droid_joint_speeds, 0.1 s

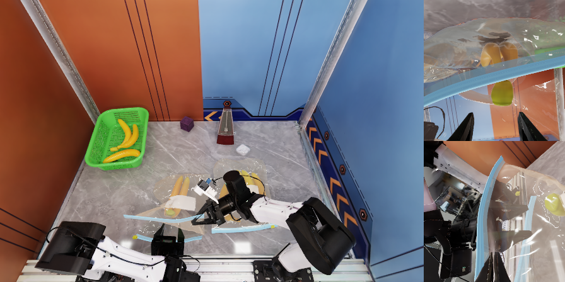R joints 38 83 30 22 -76 20, 125 -6 165, -42 89 -14, 62 18 -76, 3. L joints -98 97 49 -65 -66 72, 121 82 114, 93 3 -36, 2 99 12, 50. Camera -132 -63 880, 65 0 -76, 0 -100 0

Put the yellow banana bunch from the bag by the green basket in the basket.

[0.00, 0.00, 0.00, 0.00, 0.00, 0.00, 1.00, 0.01, -0.04, -0.03, 0.02, -0.02, 0.04, 0.46]
